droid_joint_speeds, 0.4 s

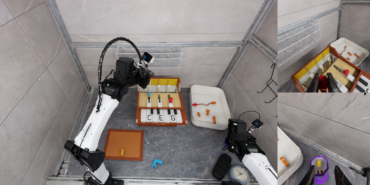R joints 1 57 38 -25 51 33, 260 -433 195, 47 -77 -44, -84 -54 4, 35. L joints -21 95 116 -41 18 13, 416 86 453, 72 -62 -31, -68 -73 -10, 17. Camera -102 92 877, 67 7 -73, 8 -100 -2

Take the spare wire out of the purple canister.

[-0.06, 0.04, -0.03, 0.09, -0.06, -0.04, 0.61, 0.00, -0.05, -0.17, 0.10, 0.00, 0.00, 1.00]
